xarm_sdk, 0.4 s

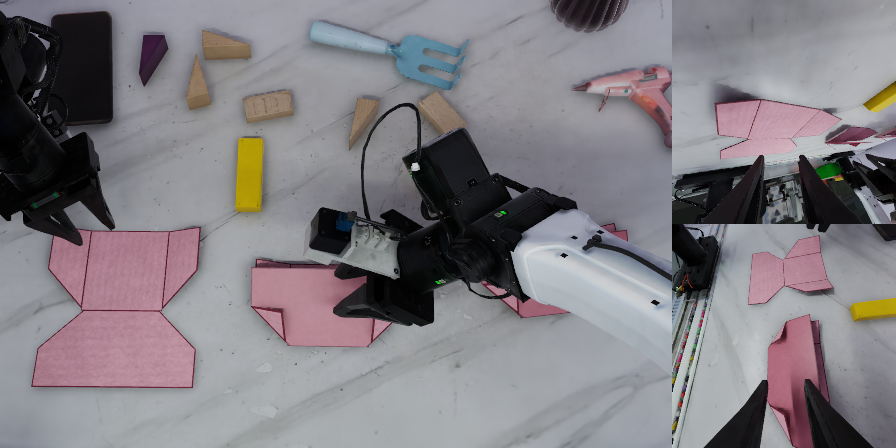R 244 -29 76, -6 69 -72, 99 -5 -14, 36. L 319 244 68, -31 -35 -88, 39 -89 21, 36. Camera -3 -1 850, 38 -2 -92, -1 -100 2
right.set_servo_cartesian([243.6, -29.0, 75.6, -169.1, -43.0, 79.5])
right.set_gripper_position(328)
left.set_servo_cartesian([318.5, 244.4, 67.8, 166.5, 24.7, 18.0])
left.set_gripper_position(321)

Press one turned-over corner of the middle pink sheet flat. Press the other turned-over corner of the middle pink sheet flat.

right.set_servo_cartesian([242.9, -69.3, 72.8, -170.3, -44.3, 83.2])
right.set_gripper_position(320)
left.set_servo_cartesian([316.8, 233.5, 96.1, 152.2, 12.8, -4.0])
left.set_gripper_position(324)
